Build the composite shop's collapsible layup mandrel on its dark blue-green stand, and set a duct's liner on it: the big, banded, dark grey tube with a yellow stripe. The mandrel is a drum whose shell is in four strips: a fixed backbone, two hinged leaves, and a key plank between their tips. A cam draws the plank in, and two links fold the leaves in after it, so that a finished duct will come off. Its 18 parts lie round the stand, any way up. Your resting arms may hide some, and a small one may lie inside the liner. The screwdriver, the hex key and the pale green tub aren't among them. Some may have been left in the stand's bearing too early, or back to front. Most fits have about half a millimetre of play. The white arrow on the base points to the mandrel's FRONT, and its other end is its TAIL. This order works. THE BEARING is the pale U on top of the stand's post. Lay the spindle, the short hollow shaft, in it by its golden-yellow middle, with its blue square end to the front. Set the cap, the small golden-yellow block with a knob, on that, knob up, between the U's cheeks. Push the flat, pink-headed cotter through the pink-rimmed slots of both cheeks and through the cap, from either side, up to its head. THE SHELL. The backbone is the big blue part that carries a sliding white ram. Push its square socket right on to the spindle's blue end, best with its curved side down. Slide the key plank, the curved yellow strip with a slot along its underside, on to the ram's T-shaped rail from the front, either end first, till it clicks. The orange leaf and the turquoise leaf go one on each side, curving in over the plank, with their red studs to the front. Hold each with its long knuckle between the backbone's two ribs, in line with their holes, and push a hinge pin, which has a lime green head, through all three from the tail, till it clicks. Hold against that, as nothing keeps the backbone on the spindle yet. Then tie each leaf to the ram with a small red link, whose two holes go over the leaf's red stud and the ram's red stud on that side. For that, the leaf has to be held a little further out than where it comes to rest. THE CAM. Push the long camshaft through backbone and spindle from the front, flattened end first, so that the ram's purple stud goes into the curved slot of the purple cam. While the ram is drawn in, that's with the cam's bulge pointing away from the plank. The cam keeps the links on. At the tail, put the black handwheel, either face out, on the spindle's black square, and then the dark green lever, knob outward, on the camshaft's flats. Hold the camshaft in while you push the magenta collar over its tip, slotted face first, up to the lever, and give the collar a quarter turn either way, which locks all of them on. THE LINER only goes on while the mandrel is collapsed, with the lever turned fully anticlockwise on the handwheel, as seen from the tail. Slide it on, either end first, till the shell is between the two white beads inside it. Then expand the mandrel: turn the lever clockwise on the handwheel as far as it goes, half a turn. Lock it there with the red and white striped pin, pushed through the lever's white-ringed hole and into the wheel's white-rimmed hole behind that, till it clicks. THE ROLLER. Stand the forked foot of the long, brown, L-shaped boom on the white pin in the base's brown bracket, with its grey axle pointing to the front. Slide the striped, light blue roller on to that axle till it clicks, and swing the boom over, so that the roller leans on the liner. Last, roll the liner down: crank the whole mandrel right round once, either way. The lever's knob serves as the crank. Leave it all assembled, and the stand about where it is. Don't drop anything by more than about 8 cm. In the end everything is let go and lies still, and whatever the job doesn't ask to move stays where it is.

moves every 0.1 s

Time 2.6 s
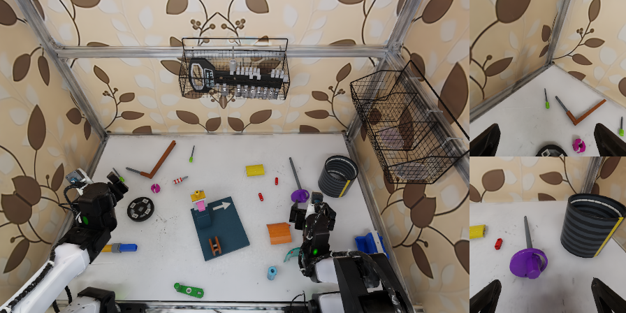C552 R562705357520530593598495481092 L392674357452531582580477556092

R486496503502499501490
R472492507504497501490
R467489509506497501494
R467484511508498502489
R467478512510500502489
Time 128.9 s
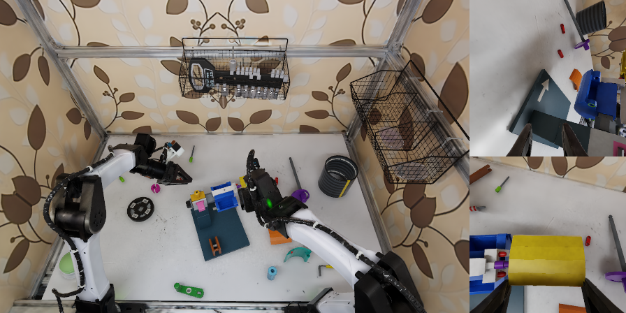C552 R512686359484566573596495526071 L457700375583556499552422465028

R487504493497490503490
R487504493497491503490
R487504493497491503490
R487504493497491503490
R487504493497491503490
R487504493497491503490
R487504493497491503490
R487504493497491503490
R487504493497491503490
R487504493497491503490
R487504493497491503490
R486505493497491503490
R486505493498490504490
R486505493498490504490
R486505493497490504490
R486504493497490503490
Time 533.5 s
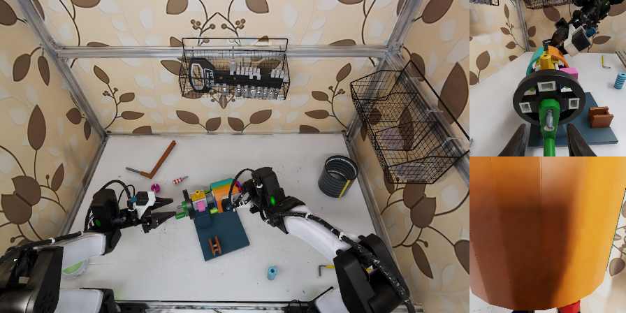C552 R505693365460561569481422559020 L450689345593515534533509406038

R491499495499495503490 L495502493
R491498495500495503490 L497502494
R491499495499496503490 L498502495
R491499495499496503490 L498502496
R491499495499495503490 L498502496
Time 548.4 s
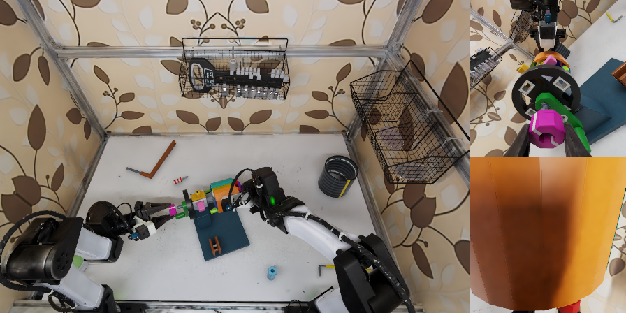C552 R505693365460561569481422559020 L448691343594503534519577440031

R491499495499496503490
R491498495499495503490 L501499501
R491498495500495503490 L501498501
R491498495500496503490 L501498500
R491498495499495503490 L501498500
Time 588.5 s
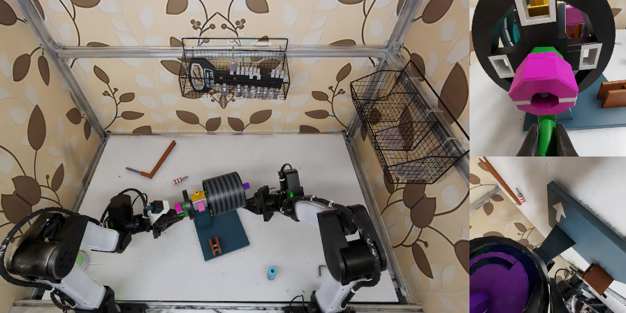C552 R502704355412543519521572434006 L453707347590526534532512406016

R499494501503499502495 L499504499
R499495501 L499504499
R499495501 L499504499
R499496500 L500504499
R499496500 L500504499
R499496500 L499504499
R499497500 L499504499
R498497500 L499504499
R498497500 L500504499
R499497500 L499504499
R499497500 L499504499
R499498500 L499504499
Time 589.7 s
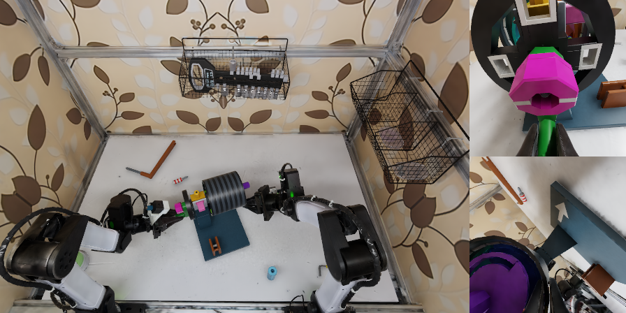C552 R502703355411542519521573435006 L453707347590526534532512406016

R498498500 L499504499
R499498500 L499504499
R499498499 L499504499
R499498500 L500504499
R499498499 L500504499
R499498499 L499504499
L499504499
L499504499
L500504499
R500499500500499499495 L500504499
R501500500 L500504499
R502500501 L499504499
R503500502500500498495 L499504499
R502500501 L499504499
L499504499
L499504499
L499504499
L500504499
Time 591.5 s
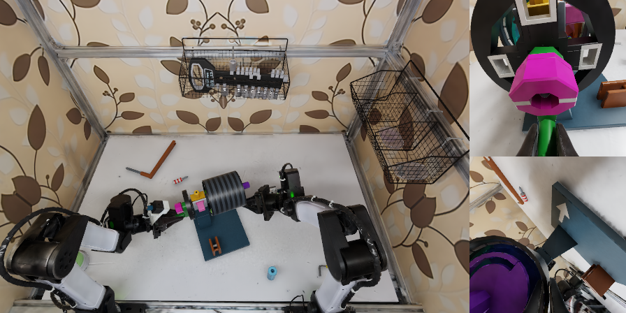C552 R502703355411541519521574436006 L453707347590526534532512406016

L500504499
L500504499
L499504499
L499504500
L499504499
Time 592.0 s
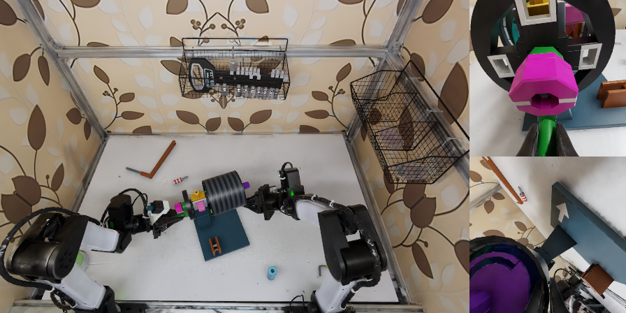C552 R502703356411542519522574436006 L453707347590526534532512406016

L499504499
L499503499
L500504499
L498501504
R502501501 L495498508498501500490
R502501501 L493494514
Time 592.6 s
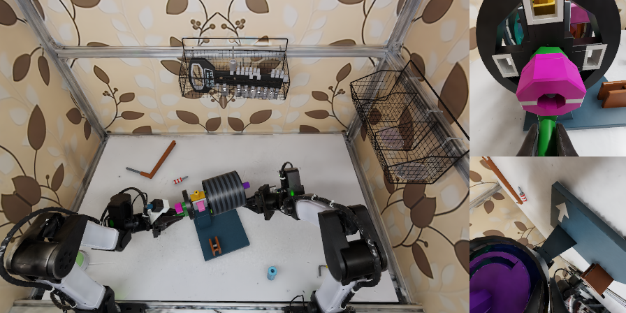C552 R502703355411542519522574436006 L452707348591526533532510406016

R502501501 L492492518
R501501501 L491488521
R501501501 L490484523
L490479524504499500490
L489474527506498501490
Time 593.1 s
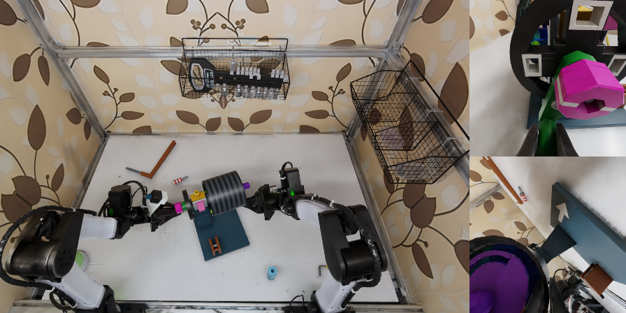C552 R502703355411542519522574437006 L451706351592529528530499404016

L488468528509498501490
L488462531513497501490
L489462529516497501490
L489457529519497501490
R501500502 L489453530522497501490
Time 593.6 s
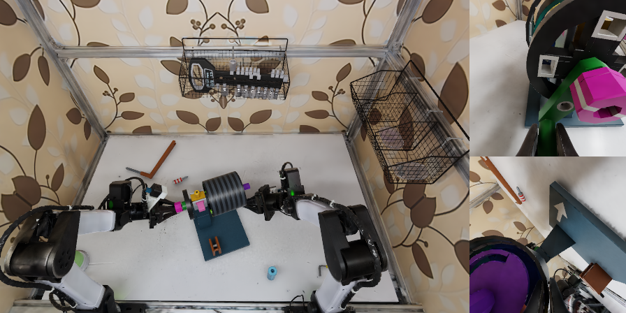C552 R502703355412543518522573436006 L450705352591532524529489405016

R501500502 L489450531523497501490
R500499502 L490450531525497501490
R500499502 L491448531527498500490
R500499502 L491446530527498499490
R500499502 L492445529527499499490
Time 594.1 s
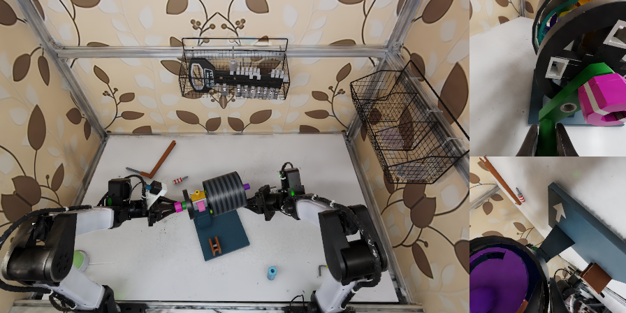C552 R503703355412543518522573435006 L449704353590535526532488406016

R500499502 L492443530528499499490
R499498502 L492441530529499498490
R499499502 L492441529529499498490
R499499502 L493442529529500498490
R499498502 L493442529529500498490
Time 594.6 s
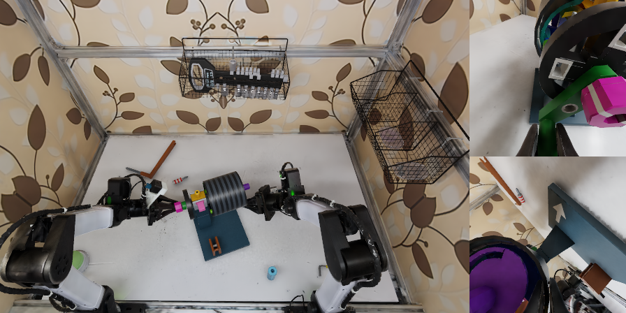C552 R503703355412544518522573435006 L449704354589537526533487406016

R499498502 L493442529529500497490
R499498502 L493443528530500497490
R499498501 L494443528530501497490
R499498501 L494443528530501497490
R499499501 L494443528530501497490
L494443528530501497490
L494443528530501497490
L494443528530501497490
L494443527530501497490
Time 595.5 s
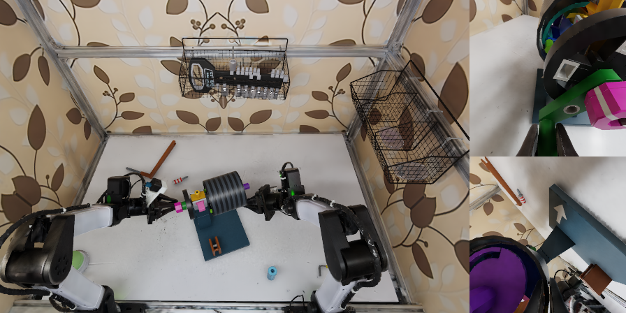C552 R503703356412544519522573435006 L448702355589537528534489407016

L495446525529501497490
L496450520526502496490
L497451519526503496490
L497452519525503496490
L497452518525503496490
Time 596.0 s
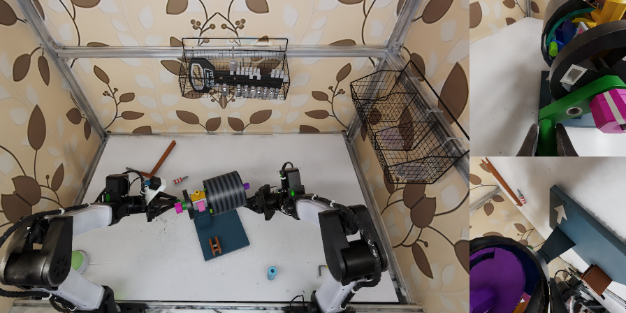C552 R503703356412543519522573435006 L448701357588537530535492407016

L497452518525503496490
L497453517525503495490
L497453517524503495490
L497453517524503495490
L497453517524503495490
L497454517524503495490
L497454517524503495490
L497454516524503495490
L497454516523503495490
L498454516523503495490
L498454516523503495490
L497454516523503495490
L498454516523503495490
L498455516523503495490
L498455516523503495490
L498455516523503495490
L498455515523503495490
L498455515523503495490
L498455515522503495490
L498455515522503495490
L498455515522503495490
L498455515522503495490
L498455515522503495490
L500500500500500500490
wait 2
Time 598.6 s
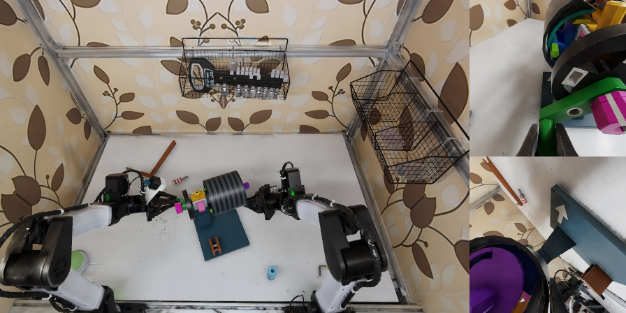C552 R503703356412543519522574436006 L448701357588537530535493407016

L499497502
L499497502
L498493504501500500508
L497489506
L496484508
L496479510503500499500
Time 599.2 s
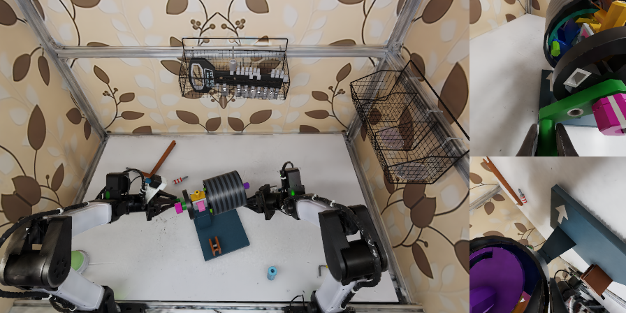C552 R503703356412543519522574436006 L448701357587540529536489407016

L495475511505501498500
L495470513507501498500
L495466514510501497500
L495463515513501497500
L496463515514501496500
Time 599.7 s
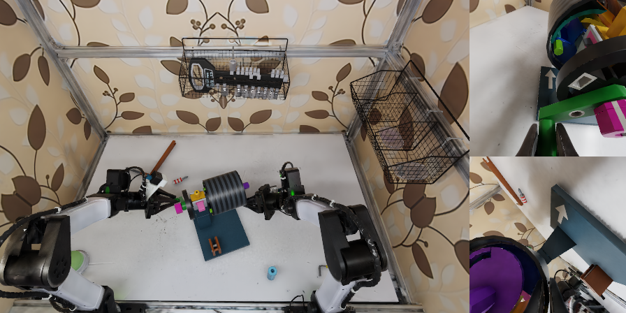C552 R503703356412543519522574436006 L447700357586544526537483408016

L496464515515501496500
L497464514516502495500
L497464514516502495500
L497464514516502495500
L497464514516502495500
L497465514516502495500
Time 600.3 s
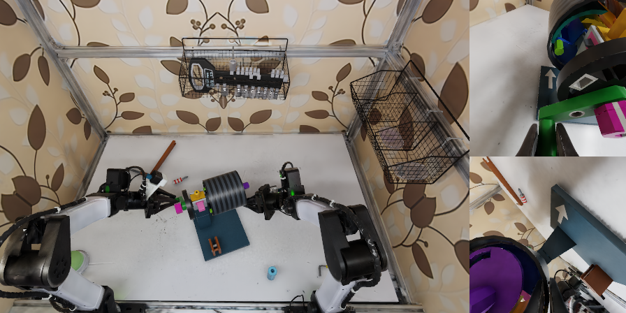C552 R503703356412543519522574436006 L447700357586544526537483409016

L497465514516502495500
L497465514516502495500
L497465514516502495500
L497465514516502495500
L497465514516502495500
L497465514516502495500
L500500500500500500500
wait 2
L499498502
L500498502
L499498502502500500514
L499498502
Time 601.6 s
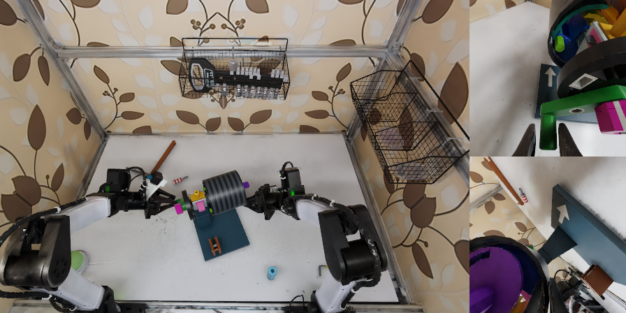C552 R503703356412542519522574437006 L446701357585546526538481410025

L500496503
R501502499 L505492503505502497495
R501502499 L506492502505503497495
R501502499 L505492502504503497495
L504493501503502497495
